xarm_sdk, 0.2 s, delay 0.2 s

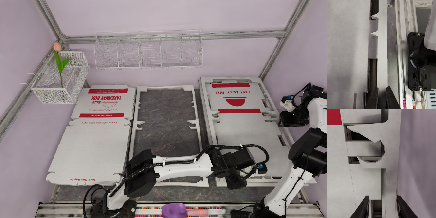R 418 -493 124, 17 1 -99, 9 -100 0, 40. L 128 -228 131, 0 -60 -80, -99 -8 7, 13. Camera -93 46 876, 60 8 -79, 9 -100 -3
right.set_servo_cartesian([417.6, -492.9, 123.5, 179.7, -9.6, 5.1])
right.set_gripper_position(369)
left.set_servo_cartesian([128.3, -228.3, 130.7, 175.3, -36.3, -82.4])
left.set_gripper_position(116)

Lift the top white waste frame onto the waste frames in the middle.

right.set_servo_cartesian([423.8, -496.7, 109.6, 179.8, -10.6, 5.2])
right.set_gripper_position(373)
left.set_servo_cartesian([128.2, -228.5, 130.8, 175.3, -36.3, -82.3])
left.set_gripper_position(0)
